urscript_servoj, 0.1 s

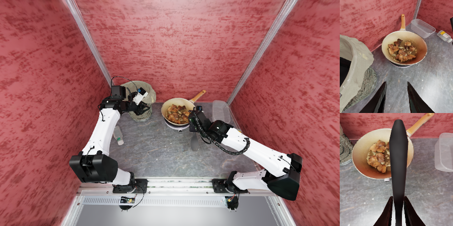R joints 47 82 76 -46 30 35, 314 -93 247, 72 3 -69, 3 -100 -1, 17. L joints 3 89 92 -51 40 34, 396 213 315, 54 -61 -58, -74 -67 2, 33. Camera -55 70 798, 63 -1 -77, 0 -100 1
servoj([0.8150, 1.4386, 1.3268, -0.8116, 0.5183, 0.6161]) # right
rq_move(208) # right
servoj([0.0548, 1.5520, 1.6021, -0.8883, 0.6966, 0.5978]) # left
rq_move(162) # left

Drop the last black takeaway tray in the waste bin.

servoj([0.9019, 1.5799, 1.4039, -1.0894, 0.3919, 0.9150]) # right
rq_move(255) # right
rq_move(164) # left
